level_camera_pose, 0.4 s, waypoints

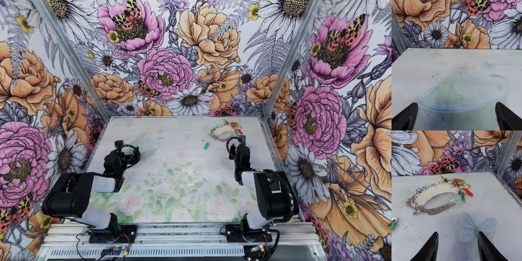R 234 774 544, 12 35 93, 99 -2 -13, 47. L -378 775 527, -1 25 97, 100 -1 1, 92. Camera 885, 0 76 65, 100 0 0
R558694386512535593599498487047 L406694382499525597600499501092

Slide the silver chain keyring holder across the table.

R556699404531566569584515448040
